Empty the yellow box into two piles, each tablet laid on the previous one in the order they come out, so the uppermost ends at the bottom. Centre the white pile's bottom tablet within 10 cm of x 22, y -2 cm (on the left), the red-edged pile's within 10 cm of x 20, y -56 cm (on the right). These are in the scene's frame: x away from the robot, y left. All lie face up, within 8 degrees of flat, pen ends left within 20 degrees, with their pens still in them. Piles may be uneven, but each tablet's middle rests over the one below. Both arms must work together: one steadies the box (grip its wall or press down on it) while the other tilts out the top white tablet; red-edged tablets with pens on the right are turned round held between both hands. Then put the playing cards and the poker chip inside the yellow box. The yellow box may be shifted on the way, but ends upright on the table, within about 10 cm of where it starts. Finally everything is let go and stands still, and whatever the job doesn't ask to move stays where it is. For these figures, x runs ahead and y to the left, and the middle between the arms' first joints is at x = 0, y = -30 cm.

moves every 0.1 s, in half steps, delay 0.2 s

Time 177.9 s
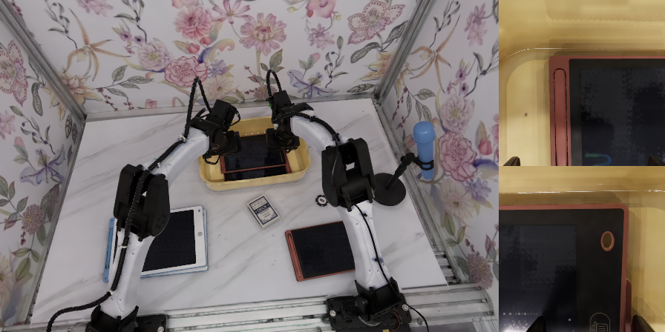C557 R518708405489595528599507514050 L473699399506589546598486513076

R504512502
R500500500
R500500500500500500500
hold
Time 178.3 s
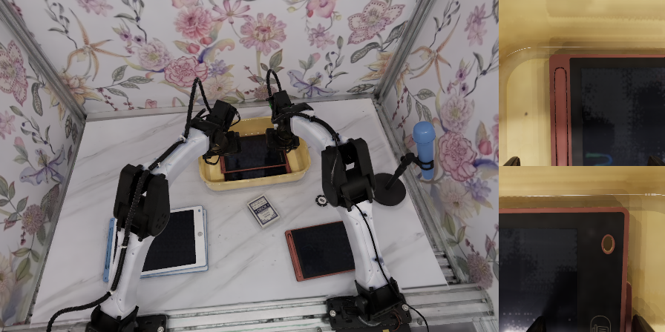C557 R517708405489595528599507515050 L473699399506589545598487513076

hold
R490500499 L500510500
R482500496 L500526500502498502500
R472500496 L498532500
R470500497 L498530504
R472500496 L499524508
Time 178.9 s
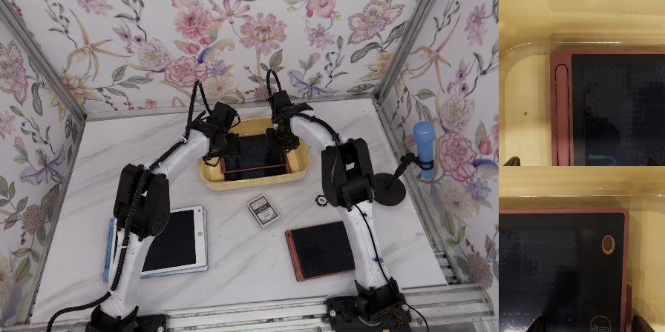C557 R517708405489595529599507514050 L472703398506589544598487513076

R477500492 L501520510
R481502490 L499522508
R481502490 L499526506
R481500490 L498530504
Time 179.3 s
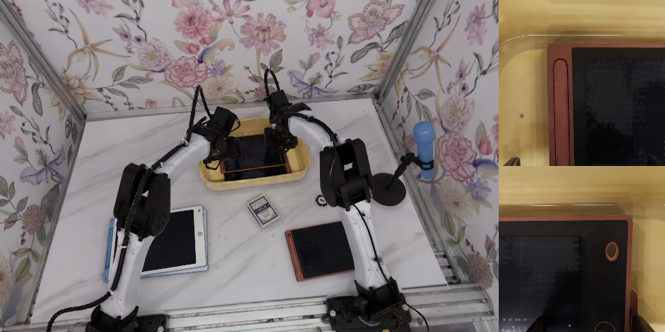C557 R516708406489595530599507514050 L472705399506589546598486513076

R481500490 L498532502
R481502490 L498530502
R487502489 L496528502
R493502491 L496524502
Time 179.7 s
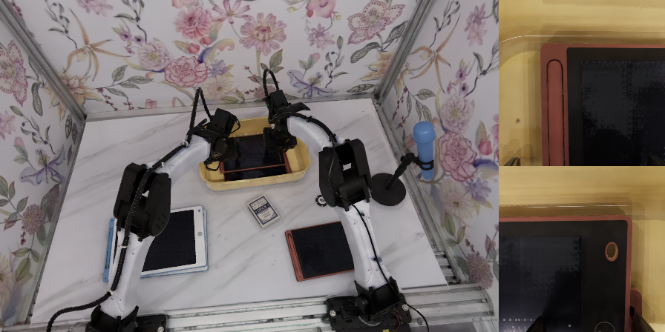C557 R515708406490595530599506514050 L473706399507588547598486513076

R499502494 L496524502
R499500494 L496524500
R498500496 L496524500
R498500496 L496522500
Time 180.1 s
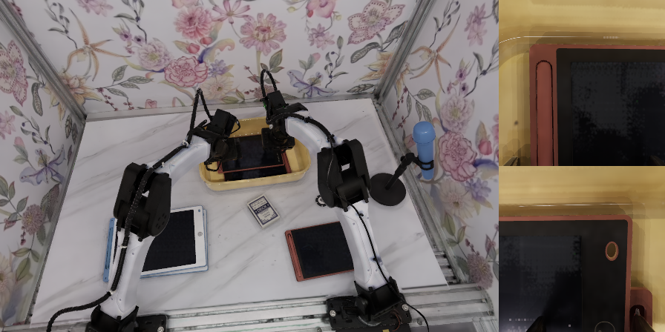C557 R514708406490595530599506514050 L473706399507588547598486513076

L496524498
R498500496 L498522498
L500514498
L500512496
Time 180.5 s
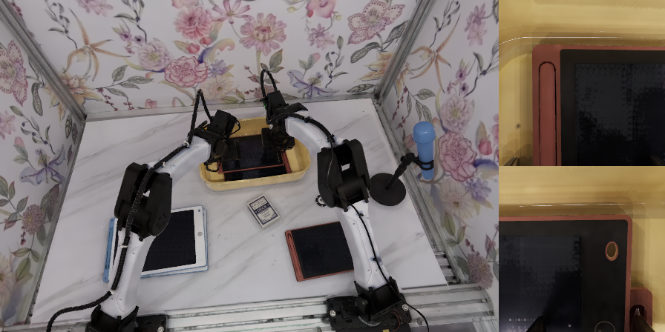C557 R514708406490595530599506513050 L472708399506588547598486513076

L500510496
L498510496
L499510494
L499510494
L499510494
L499510494
L499510494
L499510494
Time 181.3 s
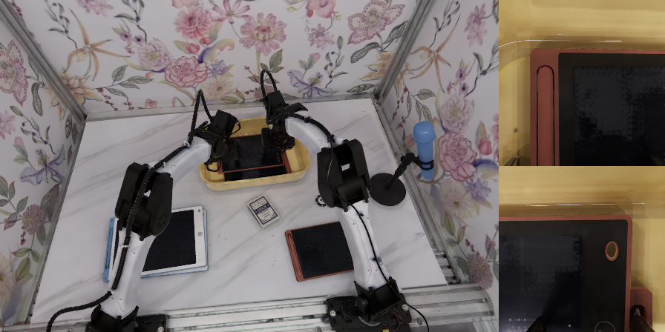C557 R514708406490595530599506513050 L472708400506588548598486513076

R478498494499494510500 L516502495496504498500
R457494492498490520500 L537492495499506494500
R443490489497486530500 L555486495501510488500
R431486488499484538500 L569480494502514480500
R431484484496484546500 L571476494504516476500
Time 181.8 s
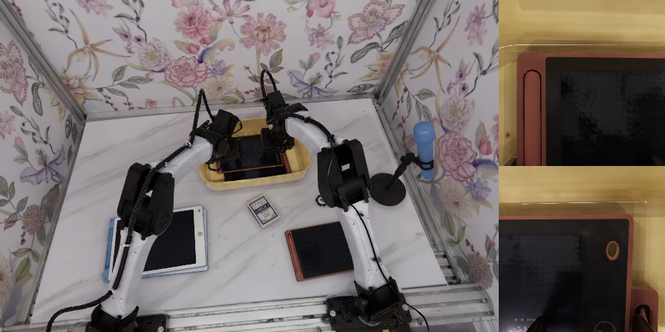C557 R514708405488595529599508514050 L473708401505587548598486514077

R429480484493482554500 L577472493504518472500
R431480482491484553500 L577462491505520466500
R433482480491484553500 L577454491505520460500
R437484481492484547500 L575434488504520452500
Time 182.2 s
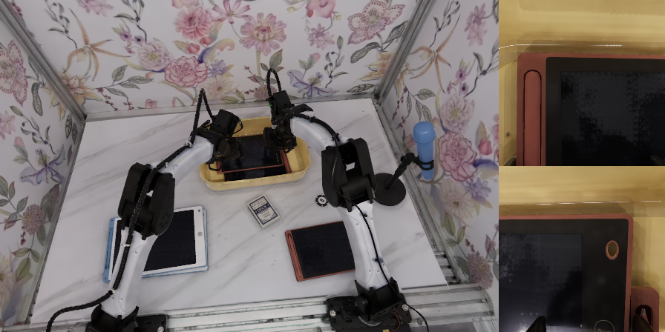C557 R514708405479593529597518514050 L473708401505587548598487514077

R441484481492486545500 L574414484505520444500
R443486481493488538500 L574394484503520440500
R447488481495488532500 L574374484505518440500
R455490484496490526500 L569352494512516435500
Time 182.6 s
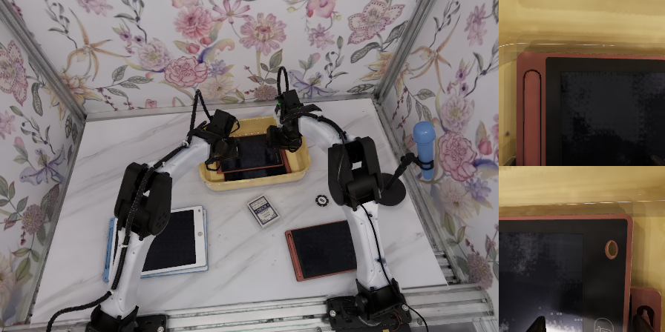C557 R514707405466590526594532514050 L473707400512587547597479514077

R455490484496490522500 L568356498515516443500
R455492484496490520500 L570360504520516450500
R455492484496490518500 L569370512524516458500
R461492487496492518500 L567358512526516452500
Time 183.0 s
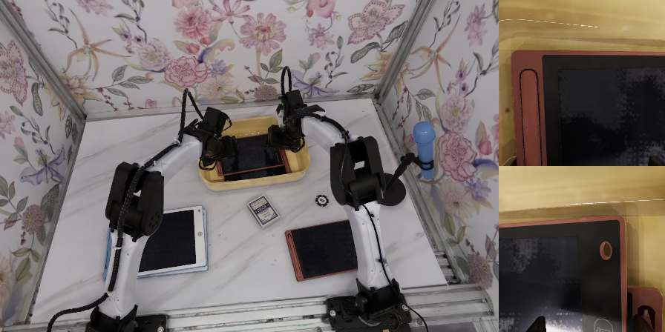C557 R514707405463589526593535514050 L473704397521588543593469517077

R461492487496492518500 L567358512526516454500
R459492486496492518500 L567360514526516456500
R459492486497492516500 L567366516528516460500
R459492486497492516500 L567372516527518462500
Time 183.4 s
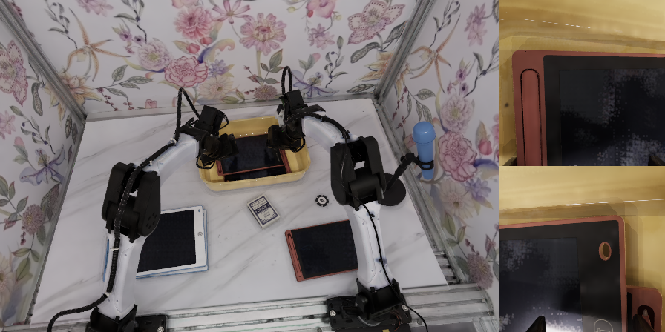C557 R514706405462589526592536514050 L473702397525587542592464519077

R461492487497492516500 L567372516529518464500
R461492487497492516500 L567372516529518464500
R461494487497492516500 L565374516527516464500
R467494489497492516500 L561374517528514452500
